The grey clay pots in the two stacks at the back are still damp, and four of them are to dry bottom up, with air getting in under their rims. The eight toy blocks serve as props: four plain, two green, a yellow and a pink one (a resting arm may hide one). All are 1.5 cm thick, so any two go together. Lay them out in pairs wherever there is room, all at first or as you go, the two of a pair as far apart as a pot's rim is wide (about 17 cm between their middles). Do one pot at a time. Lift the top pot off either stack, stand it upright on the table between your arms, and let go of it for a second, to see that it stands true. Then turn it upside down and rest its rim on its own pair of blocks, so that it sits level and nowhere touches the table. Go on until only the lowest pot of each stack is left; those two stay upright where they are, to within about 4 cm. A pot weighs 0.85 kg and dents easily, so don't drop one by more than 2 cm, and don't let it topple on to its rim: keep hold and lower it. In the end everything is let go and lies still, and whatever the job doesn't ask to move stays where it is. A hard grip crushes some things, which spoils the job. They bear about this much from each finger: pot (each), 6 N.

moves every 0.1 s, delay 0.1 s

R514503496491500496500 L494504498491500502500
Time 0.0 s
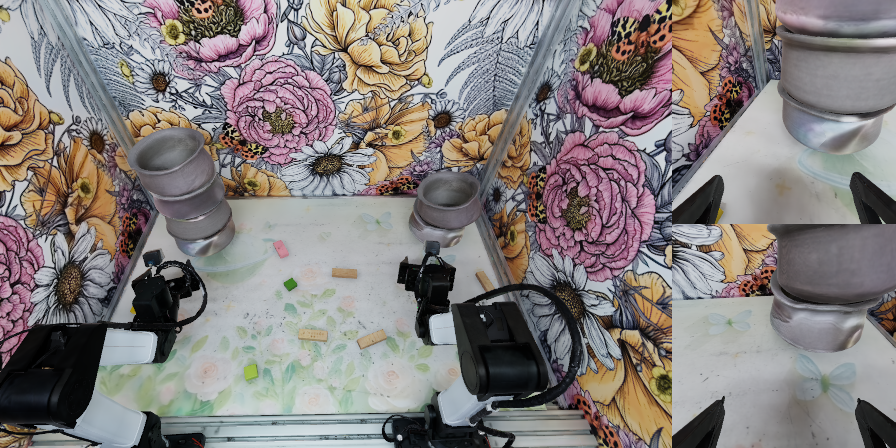C549 R562688383515534593599495486094 L392683374469523592595504531093

R529506492483500492500 L489507496482501504500
R542505490476499489500 L485507495475502505500
R544503490472497488500 L481506495471502505500
R542511488466493489460 L482516491465504504463
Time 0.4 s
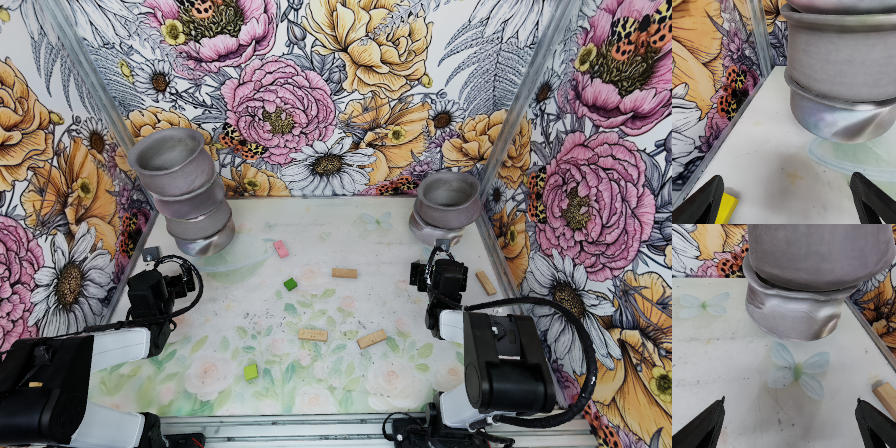C549 R573689382521545587598486484094 L388684374467535588594512531093

R540520484462491491460 L483526487460506502463
R541524483459489495477 L483530482456507499481
R540529483457488499500 L483529480455508497500
R538531484456486504500 L483532478453509494500
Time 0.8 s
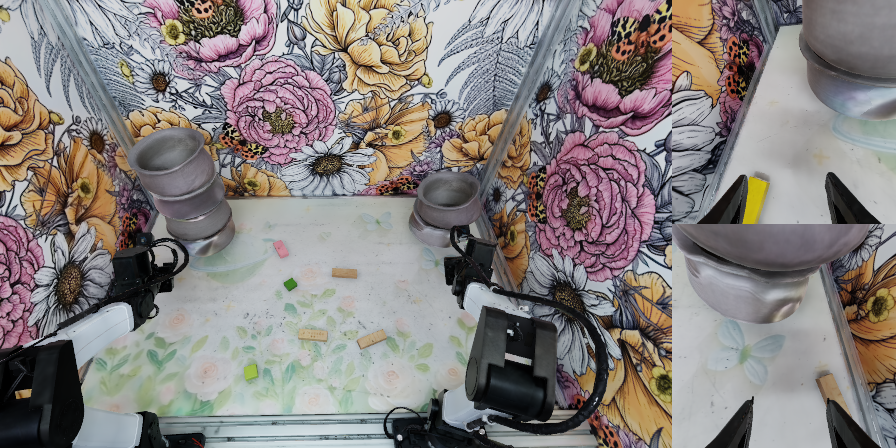C549 R590689382525567570596473492053 L380685374467560573594524523057

R535529483457485507500 L483536473451510490500
R530526484461485512500 L483536469450510486500
R525524483463485515500 L484533467451510482500
R520522483467486518500 L487530465452510478500
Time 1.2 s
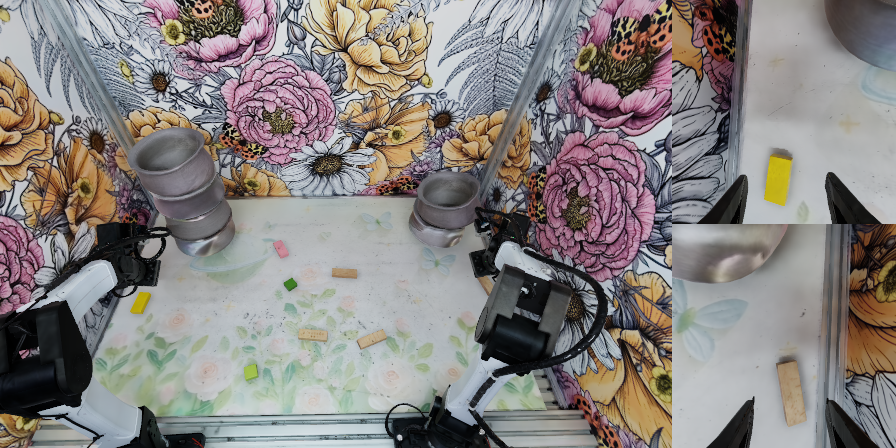C549 R608694384517588543597476510052 L371692373475587543597524507057

R516520483469487520500 L489527463453510475500
R501516480477490517500 L499520464465508479500
R489512478483493514500 L510512466476506485500
R479509475488495511500 L518504468485504489500
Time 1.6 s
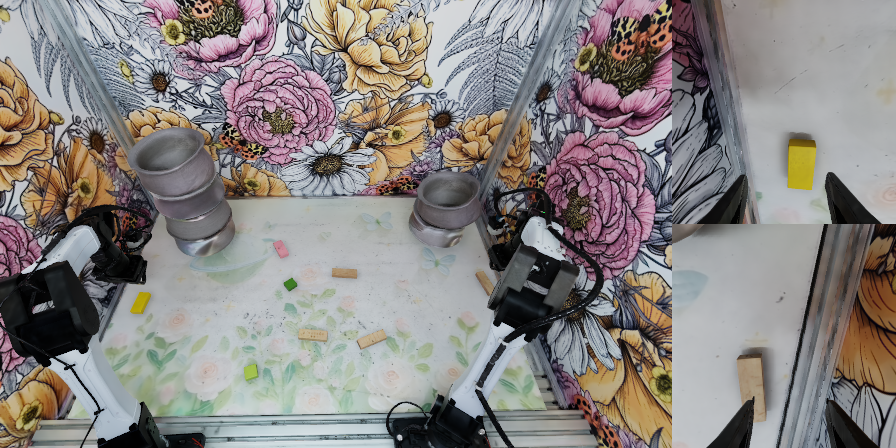C549 R619698385504597524597490521052 L363699371492599511600509496057

R482505483492496508500 L514499480491502493500
R487503491495497506500 L510498487495501495500
R489503492496498505500 L508498491496501496500
R491502494497499504500 L506498493497500496500
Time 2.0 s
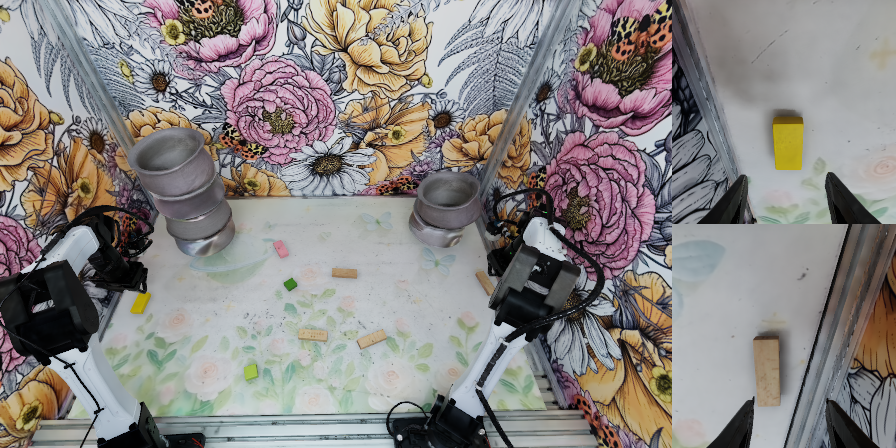C549 R616699381499598518597496524052 L365700365497600503600503493057

R494502497498499503500 L504497496498500498500
R496501499 L502498498
R498501500
hold
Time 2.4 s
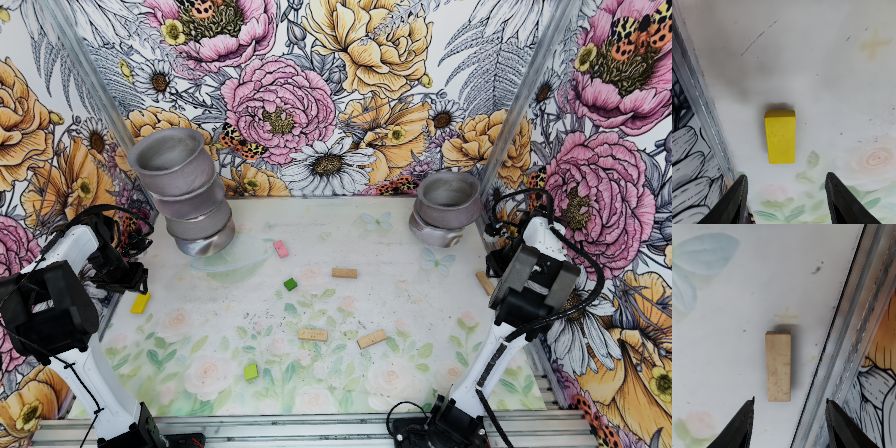C549 R615699379496599516597500525052 L366700364500600501600500493057

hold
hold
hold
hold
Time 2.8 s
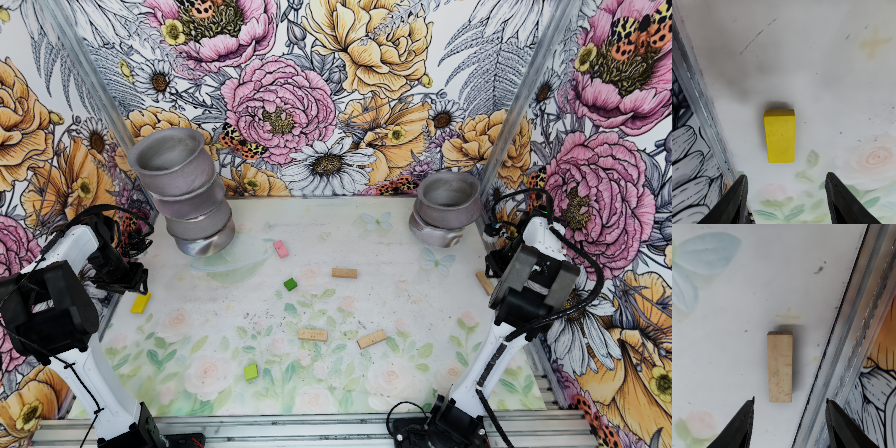C549 R614699379496599516597500525052 L366700364500600500600500493057

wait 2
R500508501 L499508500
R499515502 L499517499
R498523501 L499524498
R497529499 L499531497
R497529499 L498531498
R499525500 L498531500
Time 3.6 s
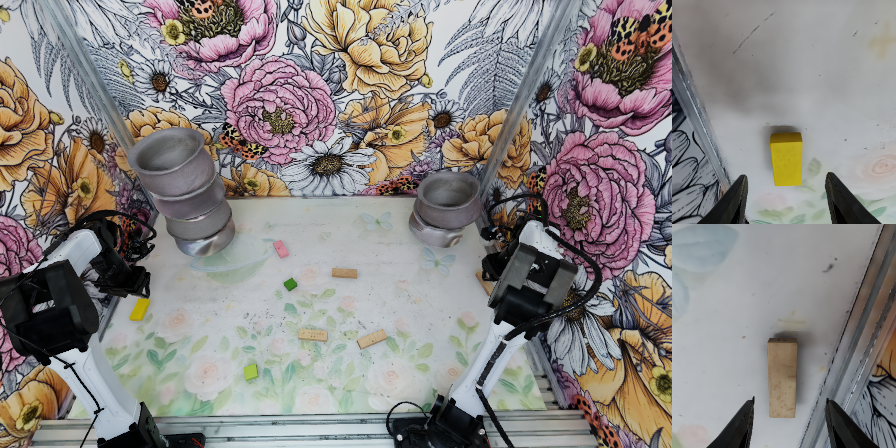C549 R613705380495599515597501526052 L367704364500600501600501493057

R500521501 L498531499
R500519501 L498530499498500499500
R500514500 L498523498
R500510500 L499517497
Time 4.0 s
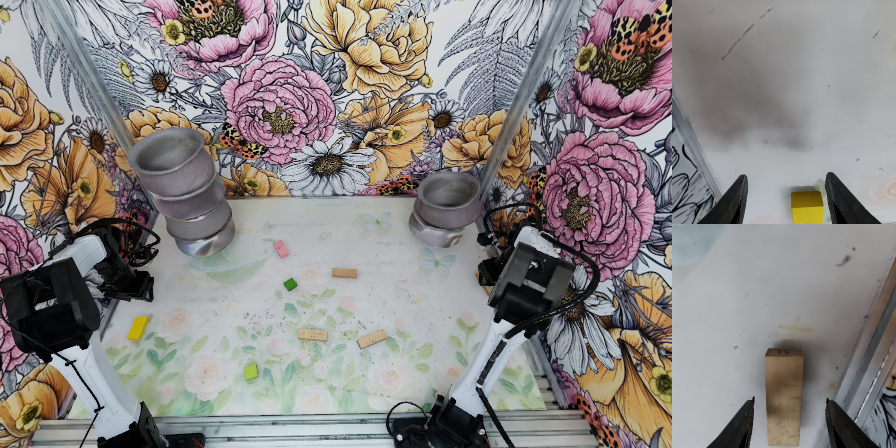C549 R613710380495599515596500527052 L366710364499600501600501492057

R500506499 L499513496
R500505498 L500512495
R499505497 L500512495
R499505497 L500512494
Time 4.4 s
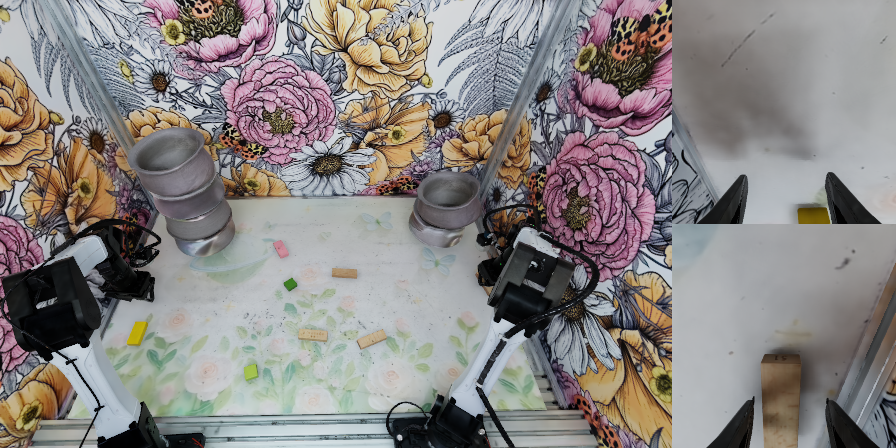C549 R613711381496599516596500527052 L366711365499600502600501492057

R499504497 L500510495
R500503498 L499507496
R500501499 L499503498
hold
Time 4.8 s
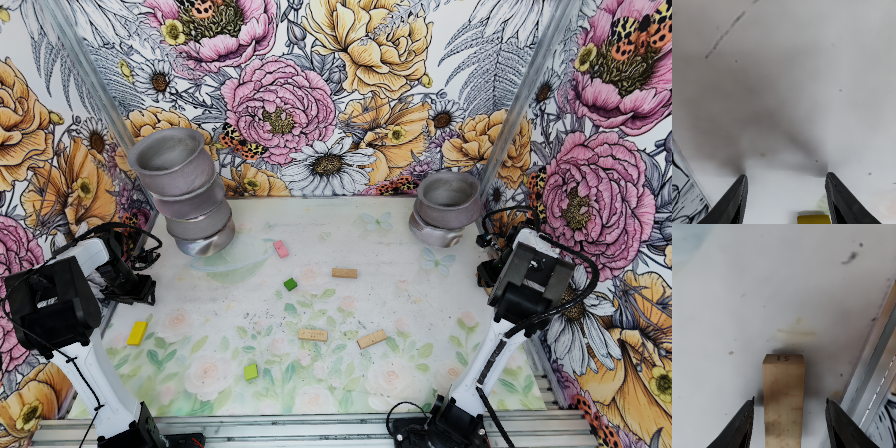C549 R613712380496599516596500526052 L366713364500600500600500492057

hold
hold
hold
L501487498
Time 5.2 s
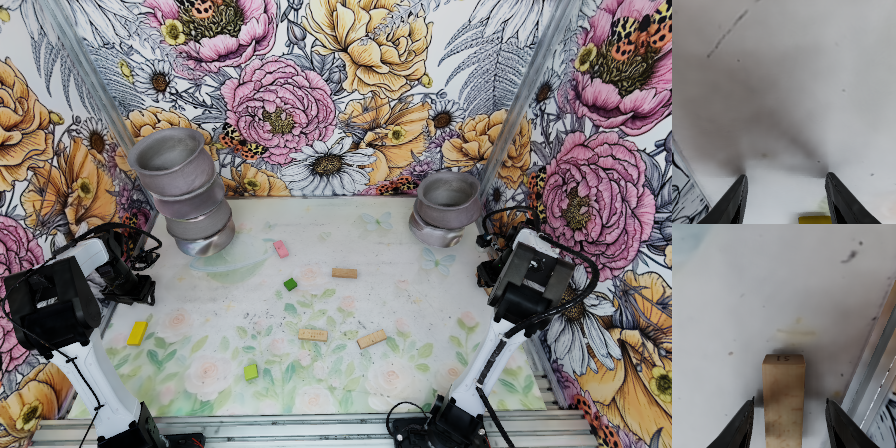C549 R613712380495599516597500526052 L366714364500600500600500492057

L502474497
L505468484500499500500
L507462474502498500500
L511465457503496501500
L515473445502495501500
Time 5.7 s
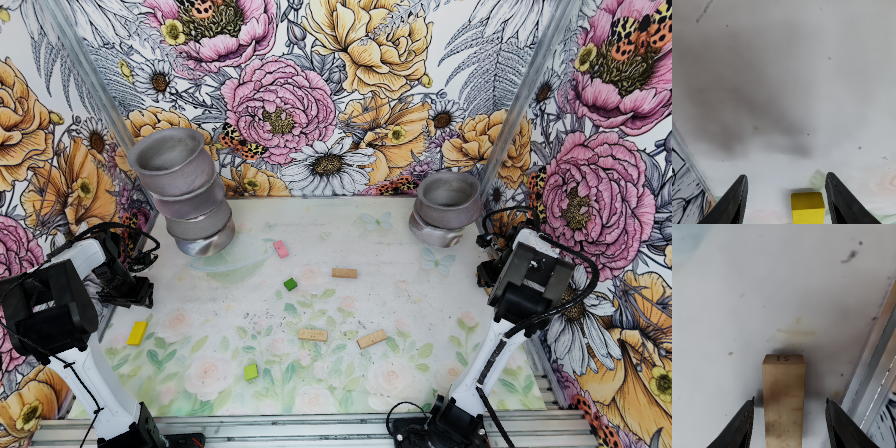C549 R613712380495599516597500526052 L368709358501600498600499493057

L514489452502496501500
L509501467502496501500
L502511487503497502500
L498515499504498503500
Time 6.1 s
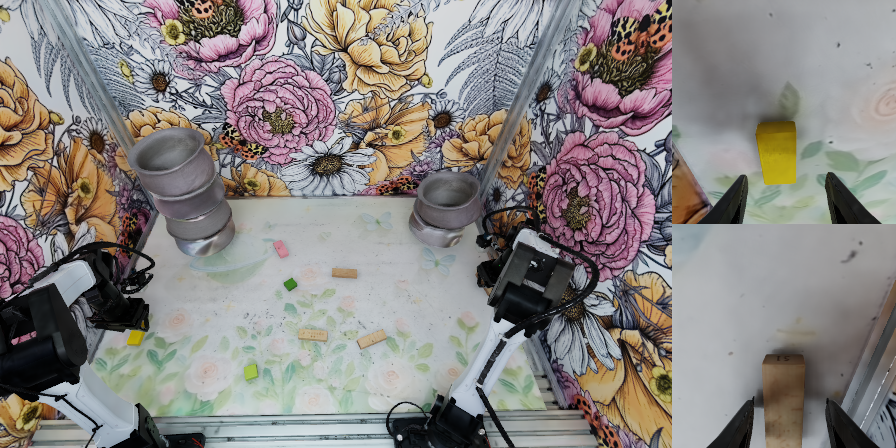C549 R613712380495599516597500526052 L373708341503600495600497497057

L496514506505499503500
L495514508505499503500
L496509507504499502500
L497505505
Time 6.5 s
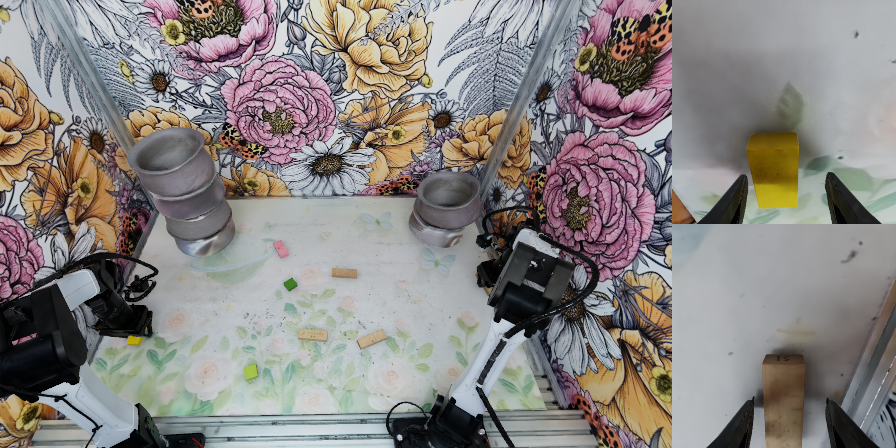C549 R613712380496599516597500526052 L373713340502600498600498497057

L497501504
L498499503
L499499502
hold
